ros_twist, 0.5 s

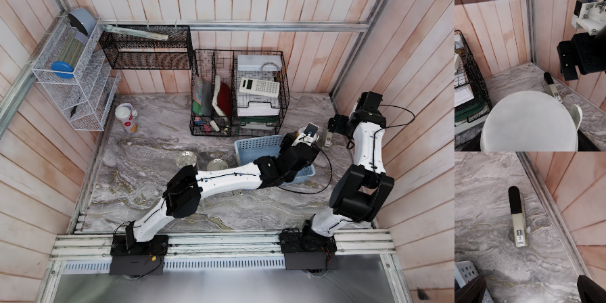R 363 -470 198, 50 -25 -83, -43 -90 1, 86. L 290 -281 251, 82 -52 -23, -55 -83 -8, 67. Camera -189 0 948, 53 -2 -85, -2 -100 1

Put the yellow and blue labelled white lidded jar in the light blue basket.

right_twist: {linear: {x: 0.000, y: 0.000, z: 0.000}, angular: {x: 0.00, y: 0.00, z: 0.00}}
right_gripper: {position: 0.087}
left_twist: {linear: {x: -0.003, y: -0.018, z: -0.006}, angular: {x: 0.01, y: 0.01, z: -0.02}}
left_gripper: {position: 0.051}
